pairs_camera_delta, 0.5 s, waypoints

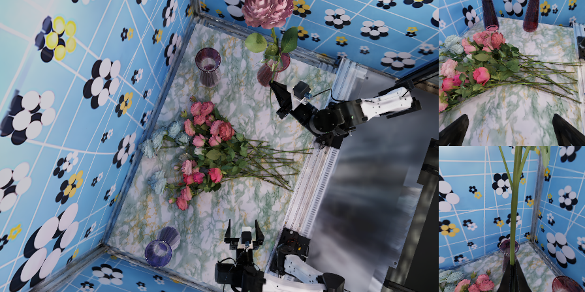R 155 -177 760, -71 -69 13, 70 -71 6, 1. L 88 285 974, 1 -85 53, 100 1 0, 92. Camera 1210, 0 -6 -100

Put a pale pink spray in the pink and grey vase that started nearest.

R: position x=+24 y=-75 z=-43 rotation rx=+4.7 ry=-8.2 rz=+11.8 grip=-1 | L: position x=+0 y=+0 z=+0 rotation rx=-0.1 ry=+0.0 rz=+0.0 grip=+1
